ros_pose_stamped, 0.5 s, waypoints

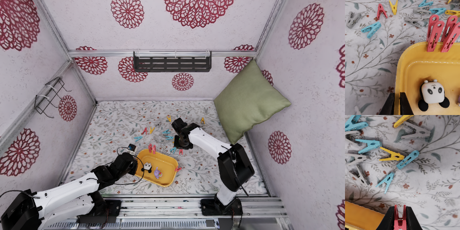R 299 -115 91, 23 9 -97, -8 -99 -11, 15. L 220 152 70, 65 -23 -72, -34 -94 0, 7. Camera -127 -61 883, 64 0 -77, -1 -100 0
right_pose: {position: {x: 0.2994, y: -0.1148, z: 0.0906}, orientation: {x: -0.991, y: 0.048, z: -0.114, w: 0.049}}
right_gripper: {position: 0.0152}
left_pose: {position: {x: 0.2203, y: 0.1524, z: 0.0696}, orientation: {x: 0.914, y: -0.161, z: 0.368, w: 0.064}}
left_gripper: {position: 0.0067}

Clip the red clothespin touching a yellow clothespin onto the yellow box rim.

right_pose: {position: {x: 0.2924, y: -0.0753, z: 0.1249}, orientation: {x: -0.949, y: -0.099, z: -0.258, w: 0.153}}
right_gripper: {position: 0.0101}
left_pose: {position: {x: 0.2202, y: 0.1524, z: 0.0695}, orientation: {x: 0.914, y: -0.162, z: 0.368, w: 0.063}}
left_gripper: {position: 0.0021}
